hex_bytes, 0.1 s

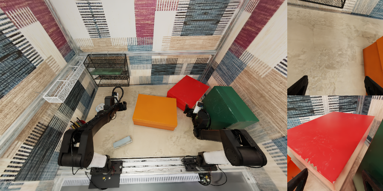R 390 680 426, 18 22 96, 98 7 -20, 93. L -202 680 459, 17 64 75, 98 -20 -5, 93. Camera 796, -1 78 63, 100 1 0

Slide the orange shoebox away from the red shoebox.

8008008008008008000008278548077BC7BA7EE000
